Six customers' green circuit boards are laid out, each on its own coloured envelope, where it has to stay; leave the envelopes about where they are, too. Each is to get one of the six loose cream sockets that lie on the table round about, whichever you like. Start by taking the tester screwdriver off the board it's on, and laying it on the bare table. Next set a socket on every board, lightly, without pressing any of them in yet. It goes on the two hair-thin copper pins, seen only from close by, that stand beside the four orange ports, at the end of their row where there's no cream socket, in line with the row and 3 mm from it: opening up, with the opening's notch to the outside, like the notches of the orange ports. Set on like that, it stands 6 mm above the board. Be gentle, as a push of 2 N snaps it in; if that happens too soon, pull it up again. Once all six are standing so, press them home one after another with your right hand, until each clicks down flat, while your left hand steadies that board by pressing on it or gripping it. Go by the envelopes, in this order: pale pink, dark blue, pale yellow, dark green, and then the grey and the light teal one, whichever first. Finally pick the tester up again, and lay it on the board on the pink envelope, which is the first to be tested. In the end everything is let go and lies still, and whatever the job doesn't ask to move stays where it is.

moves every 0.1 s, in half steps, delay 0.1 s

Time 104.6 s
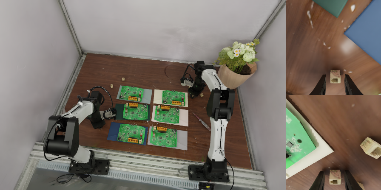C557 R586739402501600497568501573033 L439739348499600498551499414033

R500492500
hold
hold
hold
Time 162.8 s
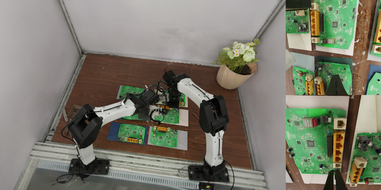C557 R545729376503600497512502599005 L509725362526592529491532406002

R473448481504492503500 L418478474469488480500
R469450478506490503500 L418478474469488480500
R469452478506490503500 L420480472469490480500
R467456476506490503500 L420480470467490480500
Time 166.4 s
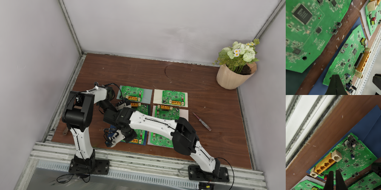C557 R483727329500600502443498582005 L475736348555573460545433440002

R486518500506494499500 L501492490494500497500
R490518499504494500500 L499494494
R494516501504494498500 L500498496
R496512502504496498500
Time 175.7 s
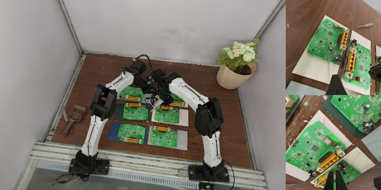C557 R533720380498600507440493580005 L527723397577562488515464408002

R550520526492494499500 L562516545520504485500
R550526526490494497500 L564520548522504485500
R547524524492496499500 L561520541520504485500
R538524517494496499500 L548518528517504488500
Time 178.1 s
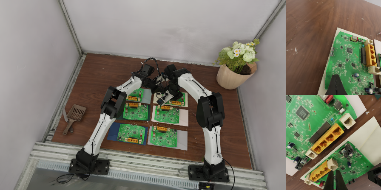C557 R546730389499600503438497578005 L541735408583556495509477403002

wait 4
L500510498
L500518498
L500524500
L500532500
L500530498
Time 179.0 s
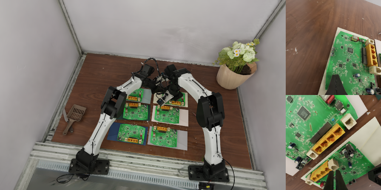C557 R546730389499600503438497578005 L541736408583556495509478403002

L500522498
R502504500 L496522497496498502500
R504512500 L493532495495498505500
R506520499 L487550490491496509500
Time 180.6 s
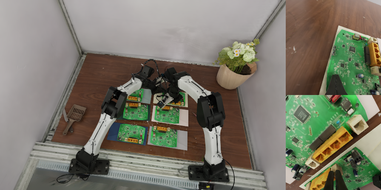C557 R546734388499600502437497578005 L541738408584555495509478403002

R509568491489500493500 L460618471476490531500
R511576489487500494500 L460618471476490533500
R510582487485500494500 L460618471476490533500
R512586484485500492500 L460618471476490533500
R512592484485500492500 L460618471476490533500
R512598482483500492500 L460618471476490533500
R514602480481500490500 L460618471476490533500
R514604480481500490500 L460618471476490533500
R514604480481500490500 L460618471476490533500
R514604480481500490500 L460618471476490533500
R514604480481500490500 L460618471476490533500
R514604480481500490500 L460618471476490533500
R514604480481500490500 L460618471476490533500
R514604480481500490500 L460618471476490533500
R514604480481502490500 L460618471476490533500
R514604480481500490500 L460618471476490533500
R510574487487500494500 L469586478481492525500
R507544493491500495500 L480554484488496518500
R504516500496500499500 L489524491493498511500
R503486506502502500500 L498496496497500504500
R501480506 L481482496499498506500
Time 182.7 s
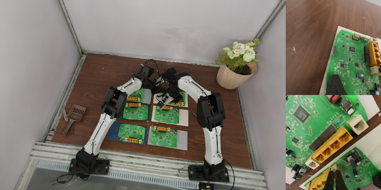C557 R546734388499600502437497578005 L541738408584554495508477403002

R499474508 L469466496499498506500
R497468506 L453444492503498508500
R497462504 L438424487503498510500
R498464500500504500500 L433410492507498507500
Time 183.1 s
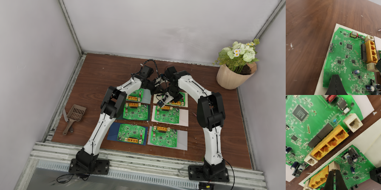C557 R546733389498600504437496578005 L538738406582556493509475404002

R496462499 L425406493515498510500
R494460497498506500500 L419414482520498514500
R492456497500506502500 L414426470520500518500
R493466495498506502500 L437444480518500514500
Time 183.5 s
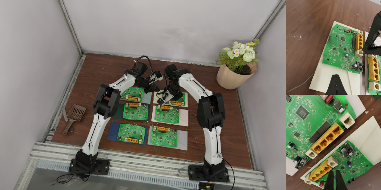C557 R546729390498600504438495578005 L527729404580560495511478403002

R489470491498510502500 L435456480522500515500
R483466490499512504500 L426470473523500519500
R477460493501514506500 L413476462525500523500
R481464494500512504500 L433464482524500517500
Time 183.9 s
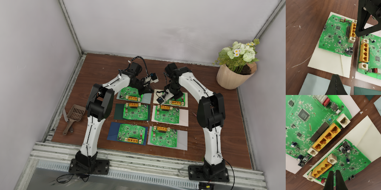C557 R545726389497600503441496581005 L517727398575567498512483402002

R479468493501512506500 L432460484528500517500
R475470491501514506500 L427466479528500519500
R470472490501516506500 L413474464527500525500
R475472491501512506500 L433470482525500519500
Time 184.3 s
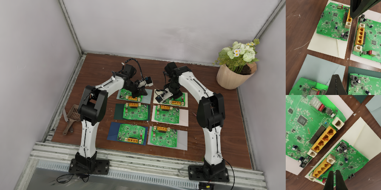C557 R543725389495600503447495585005 L505727392568574503513492401002

R473470493501514506500 L435468482529502521500
R471470495501516508500 L430474468529502525500
R471470495503516508500 L422480455528500529500
R465476492501518510500 L426474453534500532500
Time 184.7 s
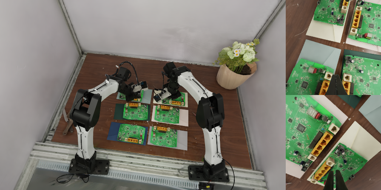C557 R541724388494600503452495587005 L497726387561579508512501401002

R461478491501520510500 L430472452539500538500
R465478492503516510500 L447476466532500530500
R459478493503518510500 L455480463534500534500
R455478493501522512500 L460486453535502538500
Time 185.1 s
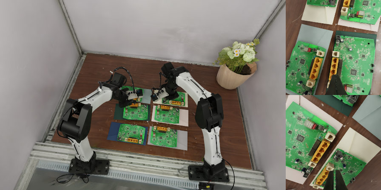C557 R537724387491600502459494591005 L487724379548585520511517402002

R431476492500530514500 L462504436535502542500
R410476491500536518500 L466510440535500542500
R415478494500532516500 L474510467532498534500
R411484495498530516500 L484520488527496525500
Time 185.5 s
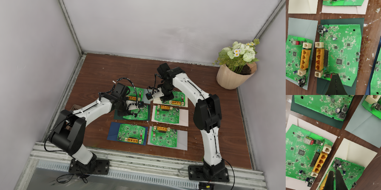C557 R530723385487599503470493595005 L484727367534590527502528404002

R409492501498532514500 L494526503522494517500
R402498502496534515500 L502534504520492512500
R395506497494534515500 L505522505515492508500
R399508494494532515500 L499510510513492504500
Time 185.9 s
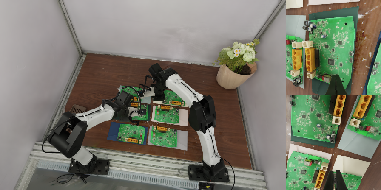C557 R517722384482598504483492598005 L484733364526590534498535407002

R411506497494530513500 L494496515510492503500
R426504501496526513500 L491494511508494503500
R448500502497520510500 L491496505506496503500
R462508501497516508500 L490496503504496503500
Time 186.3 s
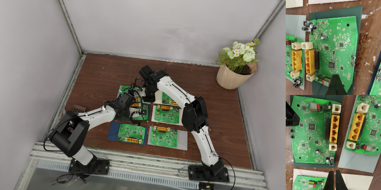C557 R505724383477597504496495600005 L485734366525590537499538408002

R468514502499512506500 L492496503
R466520504499510506500 L496494502
R468524500499508506500 L498494500
R469526498499506504500 L500494500
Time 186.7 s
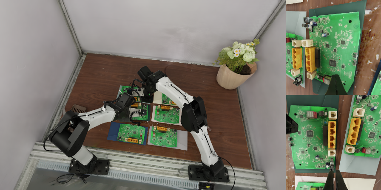C557 R503725384476597505501495600005 L484735366523590538500539408002

R471526497499506504500 L502494498
R469524498499506504500 L502494498
R471526497499506504500 L502496498
R475522497
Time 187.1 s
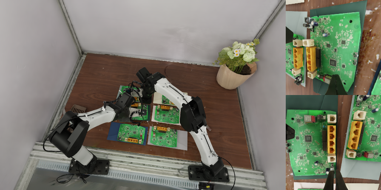C557 R501727384475597506504495600005 L484734366523589539500540408002

R479516496
R481512496
R483510496
R483510496
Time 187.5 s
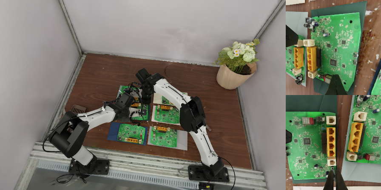C557 R500729384475597506505495600005 L484734366523589539500540408002

R483508496
R485508496
R490504499
R494500503
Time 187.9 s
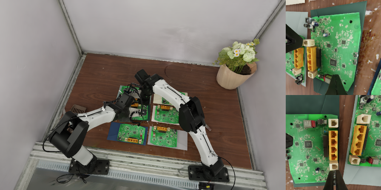C557 R498730382474597505505496600005 L484734366523589539500540408002

R499496504
R499494504
R499494504
R499494504
R500494504
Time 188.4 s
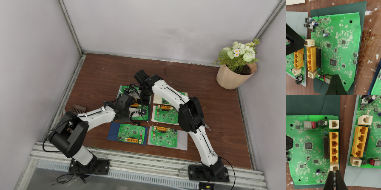C557 R498730383474596505505496600005 L484734366523589539500540408002

R500496502
hold
hold
R500498502500500500526 L500508500
R500498502500500500526 L500514500
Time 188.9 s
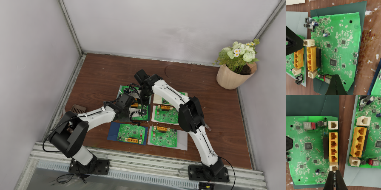C557 R498730383474596505505496600016 L484734366523589539500540408002

R502500500500500500514 L502520500
R504504498 L504522503
R504510498 L507524505
R503516496 L507528507
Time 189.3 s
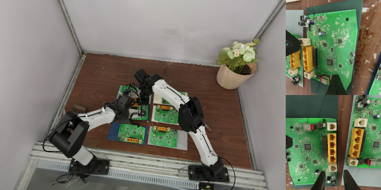C557 R497729383473596506505495600030 L483736365523589539500540408002

R503520496 L505530507
R503526496 L505528507
R504522498 L505522505
R502522500 L505516505
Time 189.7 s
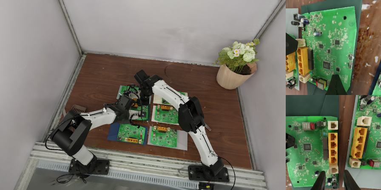C557 R498731383474596505505496600030 L483739365523589539500540408002

R502522498 L498522498496500502500
R500522498 L493530491493500505500
R502520498 L485540480487500508500
R502512500 L478548470481500512500
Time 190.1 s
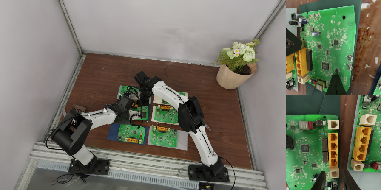C557 R498734383474596506505496600030 L484739365523589539500540408002

R502510498 L478548468481500512500
R501510496 L473556461478500515500
R501510496 L468560454474500517500
R503510496 L463564448472500518500
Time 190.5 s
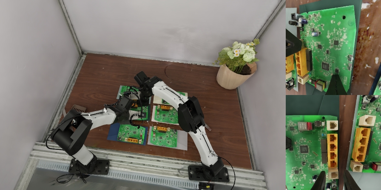C557 R498734383473596506505495600030 L484739365523589539500540408002

R503508496 L461568444470500520500
R502506498 L459570443468500520500
L458572439468500522500
L456576435466500522500
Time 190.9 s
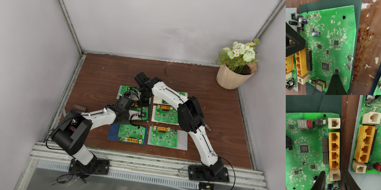C557 R498735383474596505505496600030 L484739365523589539500540408002

L451580431465500524500
L451580431465500524500
L451580431465500524500
L451578431465500524500
L451578431465500524500
L451580431465500524500
L451578431465500524500
L451578431465500524500
L451578431465500524500
L451580431465500524500
L451580431465500524500
R500498500500498500478 L451578431465500524500
R500498500500498500478 L451578431465500524500
R500498500500498500489 L451578431465500524500
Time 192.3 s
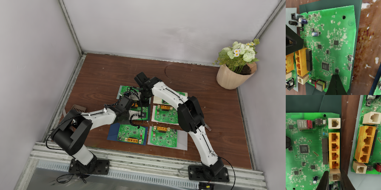C557 R498735383474596505505496600017 L484739365523589539500540408002

R500498500500498500494 L451578431465500524500
R500498500500498500494 L451578431465500524500
R500498500500500500494 L451580431465500524500
R500510502 L451580431465500524500
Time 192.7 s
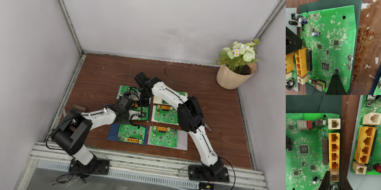C557 R498735383474596505505496600015 L484739365523589539500540408002

R502522504500500498490 L451578431465500524500
R503538506501500496490 L451578431465500524500
R503552508501500494490 L451580431465500524500
R505578511501502492490 L451578431465500524500
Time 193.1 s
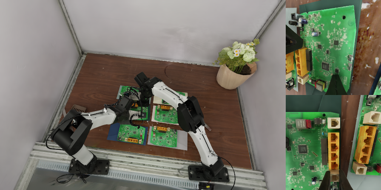C557 R498736383474596505504496600015 L484739365523589539500540408002

R508604517503504488490 L451578431465500524500
R510602517504504487490 L451580431465500524500
R510610519504504487490 L451578431465500524500
R510608519503504488490 L451578431465500524500
R510608519503504488490 L451578431465500524500
R510606517503504488490 L451578431465500524500
R510604517503504488490 L451578431465500524500
R507576511503502492490 L451578431465500524500
R505550507501502496490 L451578431465500524500
R502524502502502498490 L451578431465500524500
R500498498502500502490 L451580431465500524500
L451578431465500524500
L451578431465500524500
L451578431465500524500
L451578431465500524500
L451578431465500524500
L451578431465500524500
L451578431465500524500
L451578431465500524500
R502500500502502502516 L451578431465500524500
R502502500502502502516 L451578431465500524500
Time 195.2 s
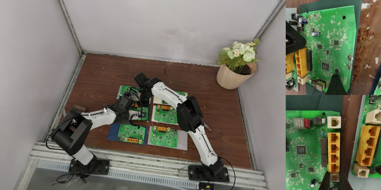C557 R498737383474597504504497600016 L484739365523589539500540408002

R502500500502502502513 L451580431465500524500
R500494500 L451578431465500524500
R502494498 L451578431465500524500
R502494498 L451578431465500524500
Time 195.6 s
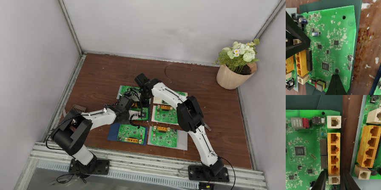C557 R498738383473596505504496600029 L484739365523589539500540408002

R502494498 L466558450472500518500
R502494498 L478538468481500512500
R502494498 L480536472483500510500
R502494498 L493516489493500505500
R502494498 L505496507500500498500
R502496500 L505494507500500500500
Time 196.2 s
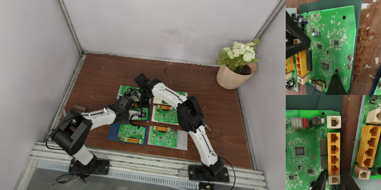C557 R498738383473596505505496600029 L484739365523589539500540408002

R502492500 L487484510500498498500
R504488500 L471472512
R504484500 L451454512498498496500
R502480502 L433444516
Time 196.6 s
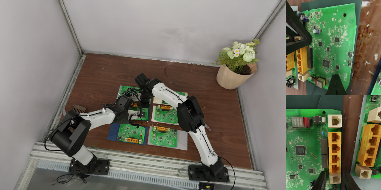C557 R499738382474596504505497600029 L480737365523589539502539408002

R502478504 L439448514
R501474508 L441450515495504495500
R499470510 L442450517493502493500
R499468512 L434448520493500491500
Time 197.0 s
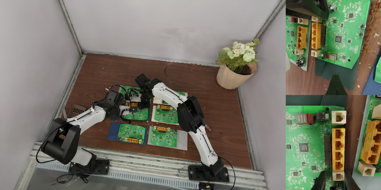C557 R499738381475597503505498600029 L470730367524589539506538408002

R497464512504500503500 L437452530490498485500
R498460514507500505500 L438462538485496480500
R498460514507500505500 L452472534483496478500
R500460514507498505500 L458492539477492475500
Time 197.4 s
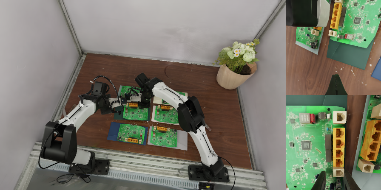C557 R500735381475597503505499600029 L457722375528588538518534408002

R499458512505498505500 L463504541472490469500
R500454514505498505500 L458504554470486465500
R500448514507500505500 L455502558469482463500
R498444518507500507500 L467500556467482462500
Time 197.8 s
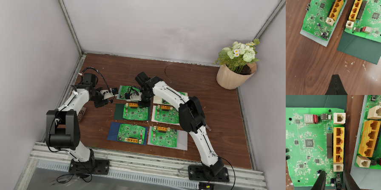C557 R500733381475597503505499600029 L448722384537588529531518407002

R498442518507500509500 L474500554467482462500
R491446523508502513500 L498502549463480462500
R487450526506502515500 L514502547461478460500
R481456527506502517500 L542504545457476461500
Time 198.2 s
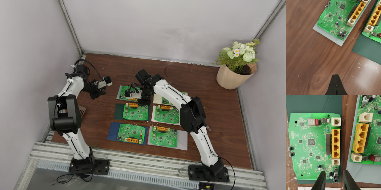C557 R499728382473596504505497600029 L445722394546586523541503409002

R475460529506504519500 L558504545455476461500
R473472527506504517500 L572506544453474463500
R469474530506504519500 L582506542453476465500
R471476530508504517500 L563506524462482472500
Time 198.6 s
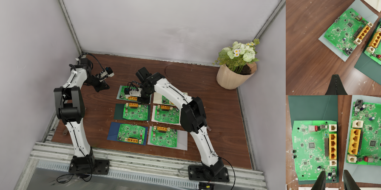C557 R497725383469595505507497600029 L452721404556581516550481416002

R458480537509504523500 L560510527462480472500
R443484543510506529500 L560512531458478473500
R447486541507504527500 L548514530465482476500
R431494549508506531500 L550532526465484478500
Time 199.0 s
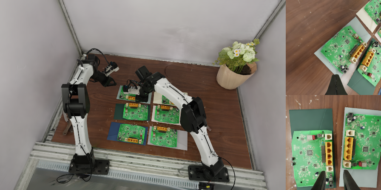C557 R492722386460591509510495599029 L463721411565576510555463426002

R425504549508506533500 L546542516465488480500
R422518550506506534500 L543546521470488482500
R433524545504506530500 L536544518474490483500
R444530539503504524500 L528542511478492487500
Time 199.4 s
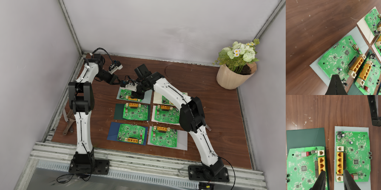C557 R486721391450586513514493599029 L468725414569573505557451434002

R452530534502502518500 L519538510485494490500
R459532529502500514500 L515536508489496491500
R463532525501500512500 L513536508491498491500
R466530520501500510500 L513536510493498493500
